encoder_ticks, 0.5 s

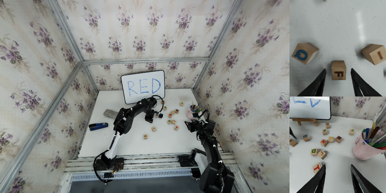R joints -26 47 18 -10 -34 -24, 263 -323 116, 83 24 -51, 27 -96 -1, 53. L joints -40 133 108 -60 14 65, 336 -23 34, -7 -23 -97, -96 27 1, 52. Camera -141 53 910, 66 -2 -76, -4 -100 0
1747,2586,2253,1933,1663,1777,53,1587,3556,3278,1364,2203,2793,52

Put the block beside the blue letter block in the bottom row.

1747,2586,2253,1933,1663,1777,52,1589,3557,3266,1372,2212,2801,52
